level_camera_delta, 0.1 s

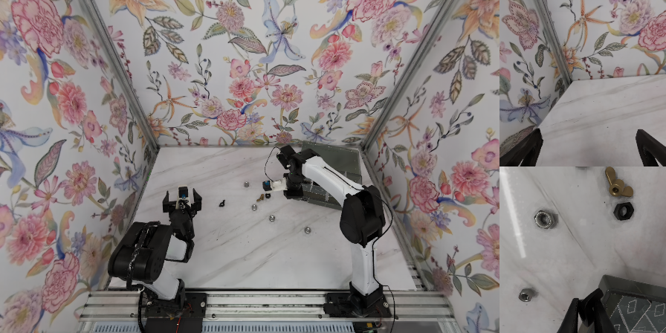R 161 782 500, -4 100 8, -1 -8 100, 16. L -272 747 488, -29 5 96, 94 23 27, 95. Camera 890, 0 77 64, 100 0 0

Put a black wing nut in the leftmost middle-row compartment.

R551486565506521502484 L500500500500500500500
